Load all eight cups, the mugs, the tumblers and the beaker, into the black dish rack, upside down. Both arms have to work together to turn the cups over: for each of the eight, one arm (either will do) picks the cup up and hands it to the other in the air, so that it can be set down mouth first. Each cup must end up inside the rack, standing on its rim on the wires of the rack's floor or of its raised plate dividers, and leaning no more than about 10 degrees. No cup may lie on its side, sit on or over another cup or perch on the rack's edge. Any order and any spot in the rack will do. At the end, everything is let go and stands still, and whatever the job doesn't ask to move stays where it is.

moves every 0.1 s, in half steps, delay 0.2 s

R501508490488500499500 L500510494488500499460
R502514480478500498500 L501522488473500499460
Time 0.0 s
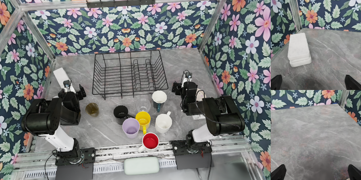C558 R573697386514541590599501485095 L401691375464521591593508535096

R502476480476500497500 L501482488473500499460
R502428486482500499500 L502438492478500498480
R496390491486498498500 L502394494484502500490
R492384485484494498500 L505384491481502501500
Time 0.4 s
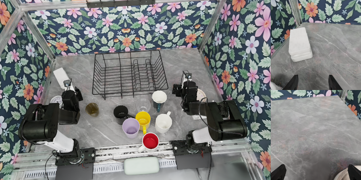C558 R573696383514549586599498485095 L401690373464529589593510535042

R465418469466482495500 L523426486463514506500
R441444458452468493500 L540466484445522510500
R411466433439452489500 L572534473418542518500
R398476413429442486500 L597574459402556524500
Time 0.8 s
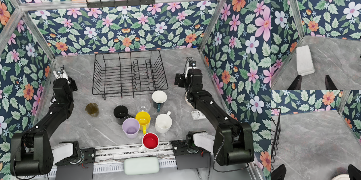C558 R570674384511550586599498489095 L401666375465529589593512533037

R398476384426438483500 L607590430392568528500
R408476364424436483500 L607596410388574529500
R427474340426438481500 L597576378389578527500
R443468328429438480500 L588558357389580525500
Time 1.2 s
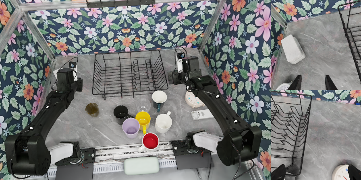C558 R554663376491570571598493518095 L415670373483561578596529499037

R459460330436444482500 L576532332392580521500
R471454338444448484500 L567512315391580519500
R483462377460460489500 L554490316400576515500
R490470412473470492500 L543472325409572514500
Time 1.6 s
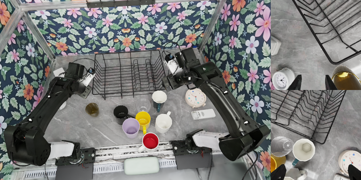C558 R542652356479586546587495549095 L430674359498590544581527448037

R496486449485482496500 L529470369433554508500
R497496474492490498500 L521472412457538506500
R498500485494494498500 L508486442472522504500
R497500487496496499500 L501494459481512503500
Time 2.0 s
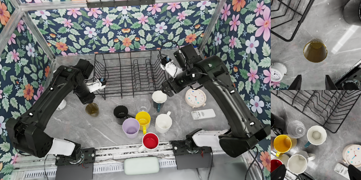C558 R540646346476591535580498560095 L439670343501599511557509419037

R497500487496496499500 L497498468483506501500
R499500487 L497498472485504500500
R501500490 L498498477487502501500
R501500490 L498498477489502501500
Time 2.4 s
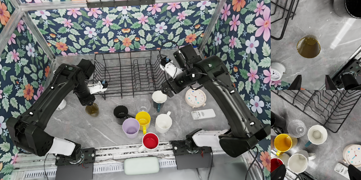C558 R539646345476591534579498561095 L440668339501600506552505415037

R501500490 L497498481491502502500
R498498491 L497498487494502500500
R497498495 L500498494
hold
